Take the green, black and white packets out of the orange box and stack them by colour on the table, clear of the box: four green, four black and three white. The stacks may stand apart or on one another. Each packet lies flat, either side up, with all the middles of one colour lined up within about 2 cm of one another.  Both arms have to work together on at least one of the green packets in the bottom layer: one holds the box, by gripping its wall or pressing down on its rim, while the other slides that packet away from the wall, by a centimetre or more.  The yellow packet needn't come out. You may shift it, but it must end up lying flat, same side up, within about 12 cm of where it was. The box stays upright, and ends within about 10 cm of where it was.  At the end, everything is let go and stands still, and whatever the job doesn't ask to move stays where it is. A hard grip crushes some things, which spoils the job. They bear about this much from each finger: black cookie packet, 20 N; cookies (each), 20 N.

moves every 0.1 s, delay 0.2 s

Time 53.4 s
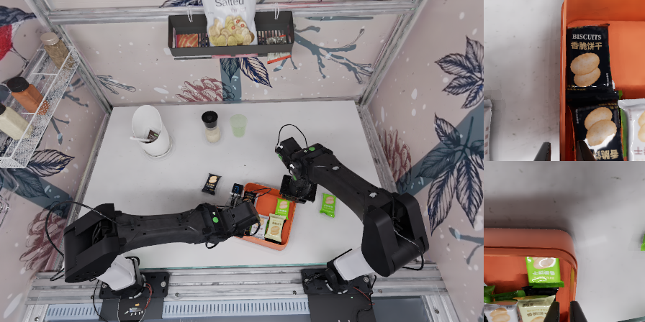C559 R538697329501600502596500473010 L490707320514587548595503468018

R489501504 L501498500500500500494
R489501504 L501497500
R489501504 L501497500
R492501504 L501497500
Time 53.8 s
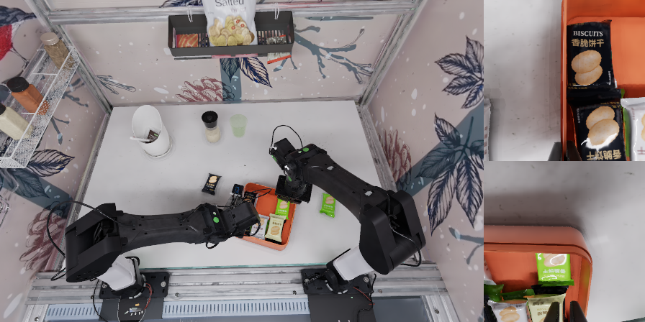C559 R535697329501600502596500472010 L490707320514587548595503468004

R494500503 L501498500
R497500503 L501498500
R497500503 L501498500
R497500503 L501498500
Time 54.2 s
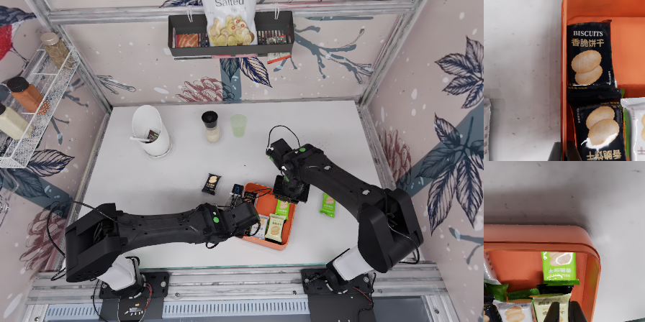C559 R534697329501600502596500472010 L490707320514587548595503468004

R497500503 L502498501
R497500503 L502498501
R499501502 L502498501
L502498501
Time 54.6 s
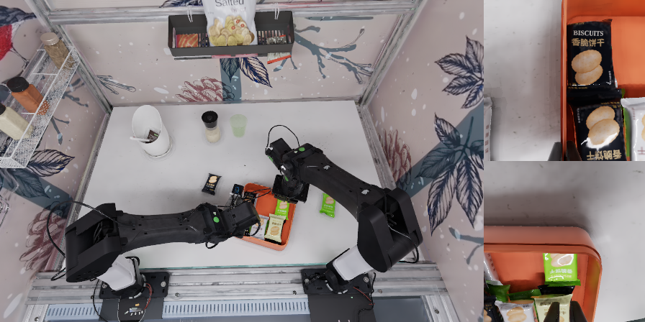C559 R533697330501600502596500471010 L490707320513587547595503468004

L502498501
L502498501
L502498501
L502498501
L502498502
L502498501
L502498501
L502498501
L502499501
L502499501
L502499501
L501499501
L501499501
L501499501
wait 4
R497511497
R493521494
R494520493
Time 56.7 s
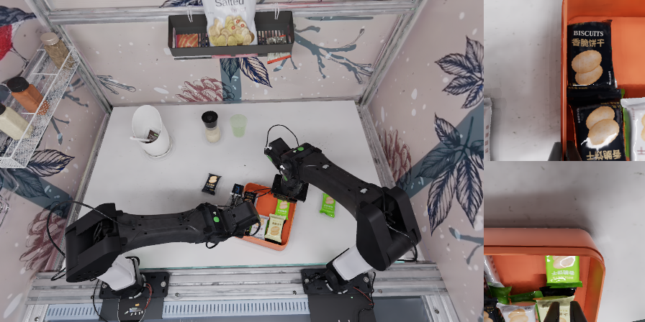C559 R533697330501600503596500471010 L490707320513587547595503468004

R494521498500500501500
R494519506503501502500
R495515505503501502500
R497516502
